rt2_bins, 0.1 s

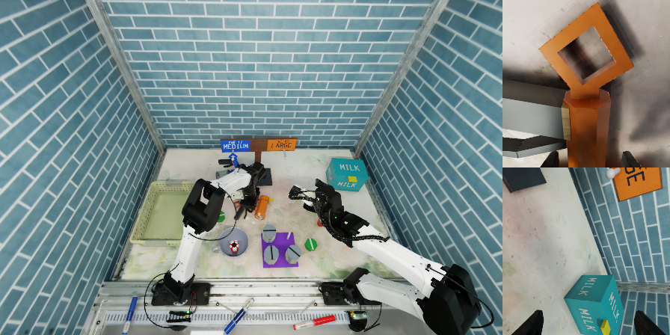R 329 -189 210, 91 0 -42, 39 -35 85, 72. L 355 51 24, -3 -11 -99, 96 -28 0, 47. Camera -128 61 883, 64 -1 -77, 0 -100 1

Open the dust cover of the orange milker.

0 128 128 128 128 128 128 60 128 128 128 128 128 128 127
